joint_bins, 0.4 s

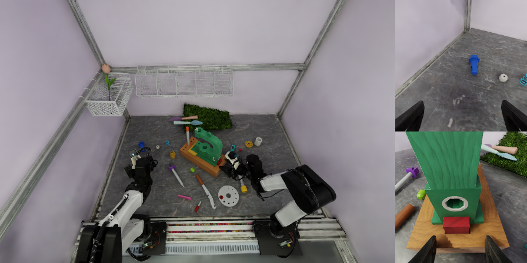R joints 24 92 21 45 -28 -11, 311 -94 73, 55 74 -39, 79 -61 -3, 56. L joints -9 58 18 11 -31 -16, 307 363 129, 79 44 -42, 49 -87 1, 91. Camera -113 59 888, 63 -1 -78, -2 -100 0

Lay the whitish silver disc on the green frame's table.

119 62 123 36 128 110 158 128 127 129 127 128 128 255
